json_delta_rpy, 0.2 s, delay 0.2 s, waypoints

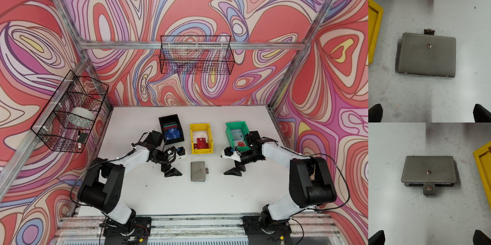R 251 -146 86, -1 78 -63, 100 -1 -2, 90. L 251 80 84, -2 -74 -67, -100 -4 8, 90. Camera -130 61 878, 64 -1 -77, -1 -100 0

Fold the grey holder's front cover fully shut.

{"right": {"position": {"x": 0.2, "y": 0.4, "z": 0.2}, "rotation": {"roll": -0.1, "pitch": 0.1, "yaw": -0.4}, "grip": 1.00}, "left": {"position": {"x": 2.5, "y": -11.1, "z": 36.0}, "rotation": {"roll": -5.7, "pitch": -3.3, "yaw": -2.0}, "grip": 1.00}}
